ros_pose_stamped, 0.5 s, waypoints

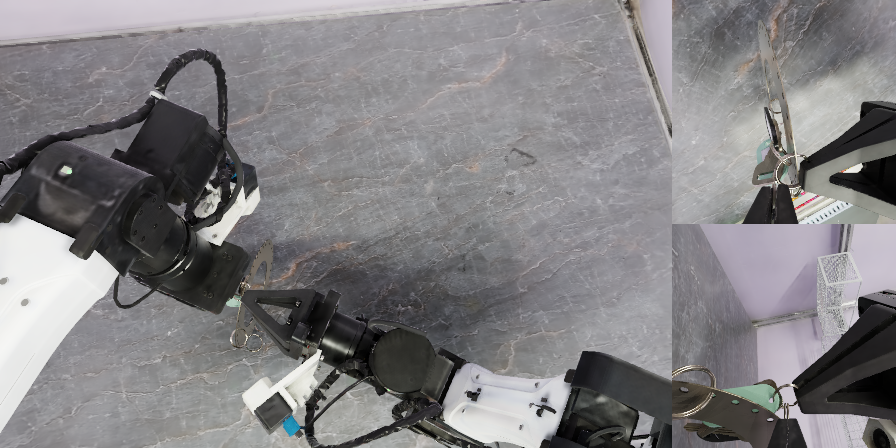R 247 85 158, 51 86 3, 16 -13 98, 2. L 261 116 180, -9 -19 -98, -49 -85 21, 2. Camera 127 3 741, 33 -3 -94, -11 -99 0
right_pose: {position: {x: 0.2468, y: 0.0851, z: 0.1578}, orientation: {x: 0.251, y: 0.651, z: 0.707, w: 0.117}}
right_gripper: {position: 0.0016}
left_pose: {position: {x: 0.2611, y: 0.1156, z: 0.1796}, orientation: {x: 0.961, y: -0.256, z: -0.018, w: 0.104}}
left_gripper: {position: 0.0016}

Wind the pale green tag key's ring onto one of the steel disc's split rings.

right_pose: {position: {x: 0.2465, y: 0.0844, z: 0.1493}, orientation: {x: 0.259, y: 0.657, z: 0.699, w: 0.112}}
right_gripper: {position: 0.0000}
left_pose: {position: {x: 0.2615, y: 0.1170, z: 0.1808}, orientation: {x: 0.962, y: -0.257, z: -0.001, w: 0.094}}
left_gripper: {position: 0.0000}
